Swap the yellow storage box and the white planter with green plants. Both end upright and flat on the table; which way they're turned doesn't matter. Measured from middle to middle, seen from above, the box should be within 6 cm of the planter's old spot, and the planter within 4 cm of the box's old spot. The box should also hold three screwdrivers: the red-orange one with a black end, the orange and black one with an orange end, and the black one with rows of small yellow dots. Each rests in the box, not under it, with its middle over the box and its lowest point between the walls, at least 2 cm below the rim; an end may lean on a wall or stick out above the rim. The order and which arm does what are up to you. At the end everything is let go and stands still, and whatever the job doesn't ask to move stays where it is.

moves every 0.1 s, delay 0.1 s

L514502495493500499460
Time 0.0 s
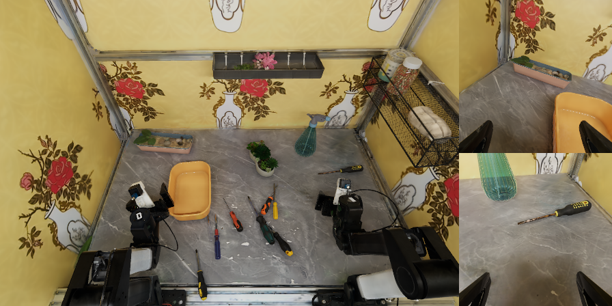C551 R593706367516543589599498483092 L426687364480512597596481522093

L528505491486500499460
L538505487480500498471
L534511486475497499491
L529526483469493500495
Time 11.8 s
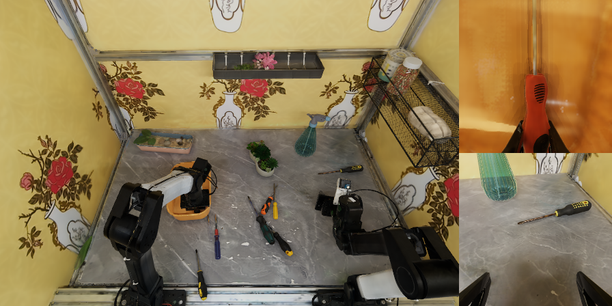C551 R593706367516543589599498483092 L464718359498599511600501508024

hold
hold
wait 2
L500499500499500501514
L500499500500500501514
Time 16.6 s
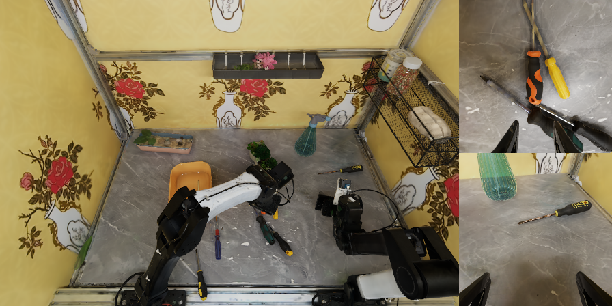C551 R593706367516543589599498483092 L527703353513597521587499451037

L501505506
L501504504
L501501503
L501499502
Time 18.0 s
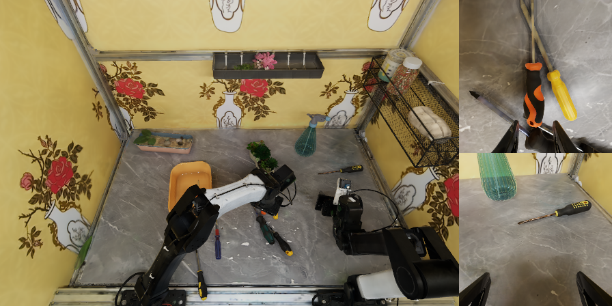C551 R594706367516543589599498483092 L530711357512597523587501451037

L500517503
L497517501
L495518500
L494517500
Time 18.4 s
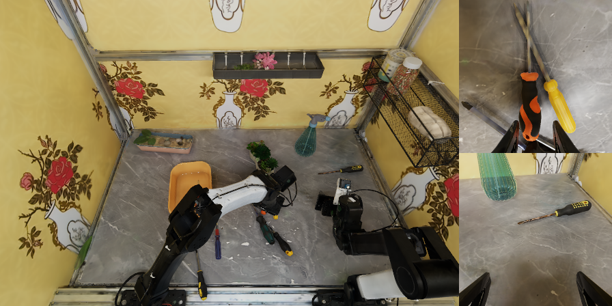C551 R593706367516543589599498483092 L531714358513596524587501451037

L494517500
L494518500
L493518500498499502500
L493517499497499502500
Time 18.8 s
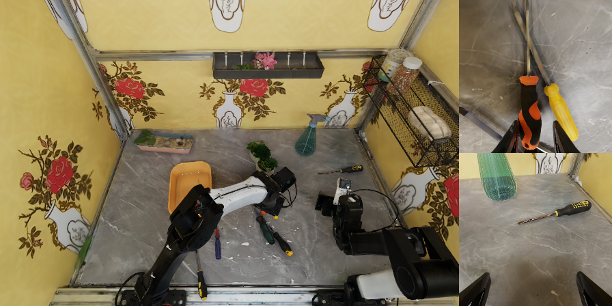C551 R593706367516543589599498483092 L532715359513596525587501451037

L492515498497499502500
L492511498497499501500
L493508498
L492508498
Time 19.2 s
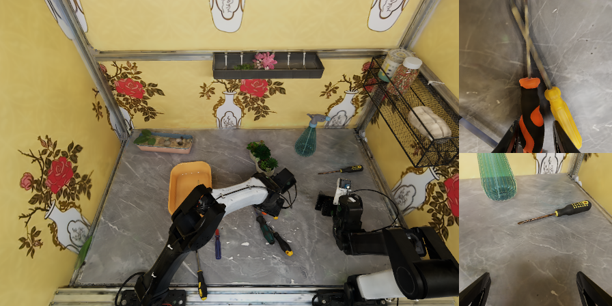C551 R594706367516543589599498483092 L532717359512596524587501451037

L492508497
L494506497
L497502498
hold
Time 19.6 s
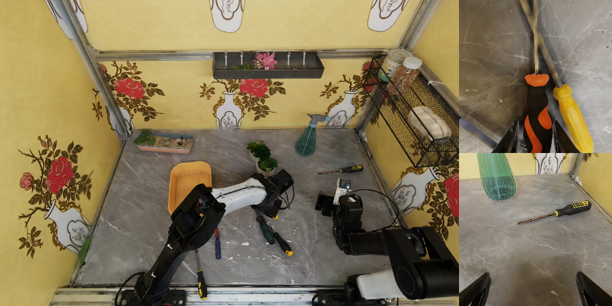C551 R593706367516543589599498483092 L530719358511597522588501452037

hold
hold
hold
hold
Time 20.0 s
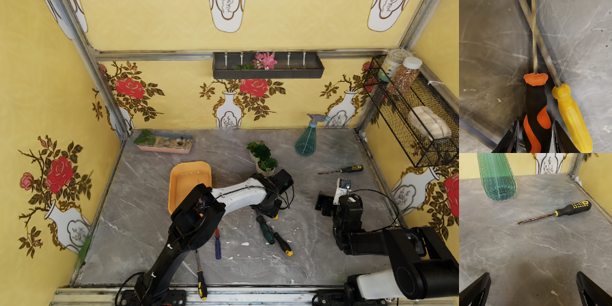C551 R593706367516543589599498483092 L530719358511597522588500452037

L500499500501500500463
L500498500501500500463
L500498500501500500476
L500498500500500501476
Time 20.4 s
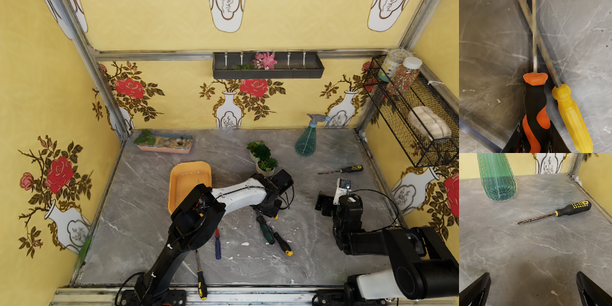C551 R594706367516543589599498483092 L530719358512597522588500452026

L500498500500500501476
L500484500
L500469500
L497457501501499500490
L495449503502498499490
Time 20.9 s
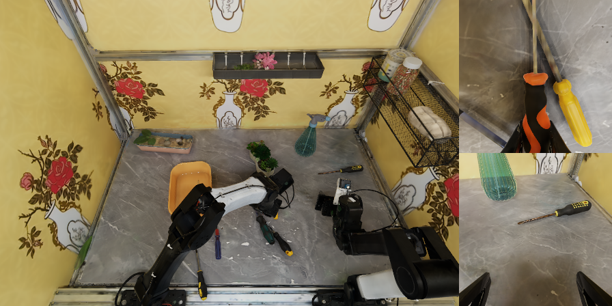C551 R594706367516543589599498483092 L530715358510597521588501452026

L480453502502496499490
L469457504502494498490
L459465505502493498490
L454473504502493499490
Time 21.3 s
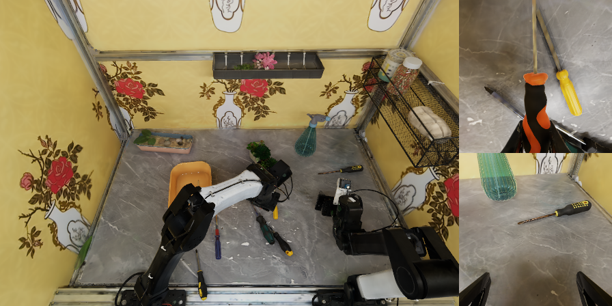C551 R593706367516543589599498483092 L520704358510597522590501457026

L455480502501494500490
L458482502501494500490
L460481503502495499490
L459481503502496499490
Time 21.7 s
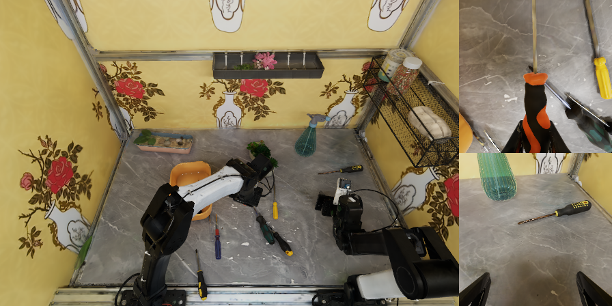C551 R593706367516543589599498483092 L506701359507597522594501465026

L459481503502496499490
L459481503503496498490
L459484503502496498490
L459486502502496498490
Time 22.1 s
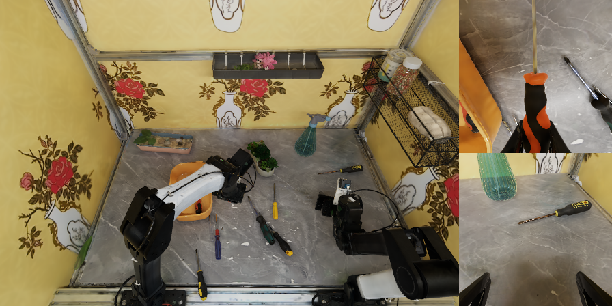C551 R594706367516543589599498483092 L491697360505597523596502472026

L461489504502495498490
L461492504502495498490
L461494504502494498490
L461495505503494498490
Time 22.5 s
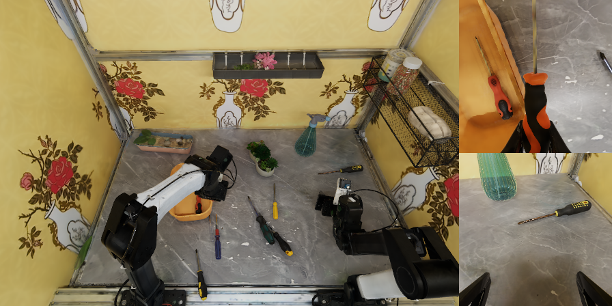C551 R593706367516543589599498483092 L478696360503597523598502480025

L462495506503493498490
L462495507503493498490
L462496507503492498490
L462498507503491498490
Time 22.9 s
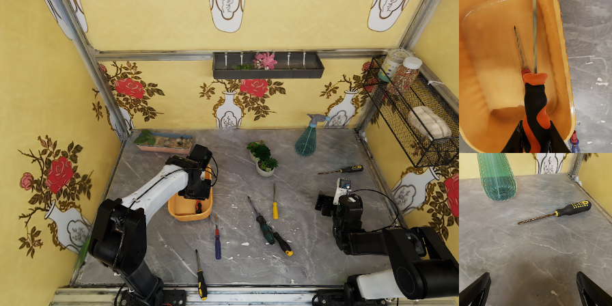C551 R593706367516543589599498483092 L464697361500597523600502491025

L465503506504488498490
L469506507504485499490
L482518506504489499490
L492524507504493499490
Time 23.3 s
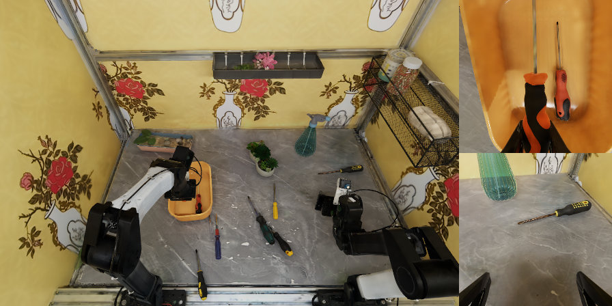C551 R594706367516543589599498483092 L453701361497597522600502505025

L499521507504496499490
L500519509504497499490
L501518511505498499490
L500520509503498500490
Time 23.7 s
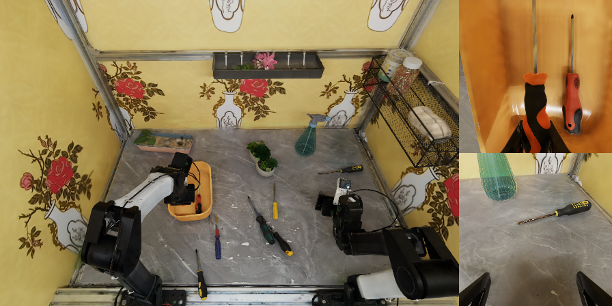C551 R594706367516543589599498483092 L452707361498597524600501507025

L500519508
L500514509
L500512508503499500490
L499511506
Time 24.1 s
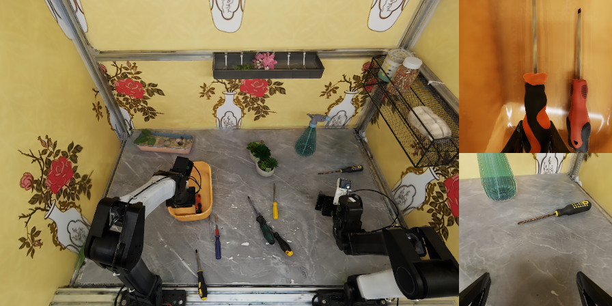C551 R594706367516543589599498483092 L453713361498597525600501507025

L499511505
L499512505
L499511505
L499508505
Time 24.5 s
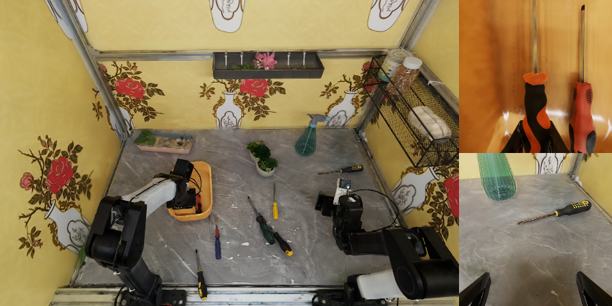C551 R594706367516543589599498483092 L453715361498597525600500507025

L499505505
L499503505
L499503504
L499504503
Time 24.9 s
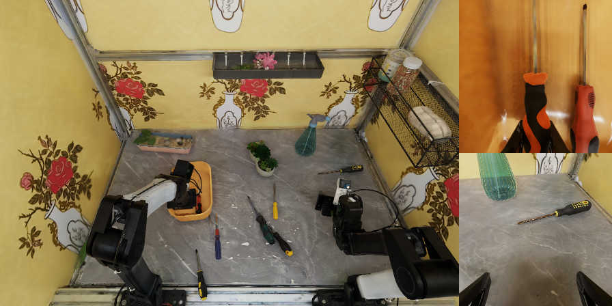C551 R594706367516543589599498483092 L453716362498597526600500507025

L499503503
L499502502
hold
hold
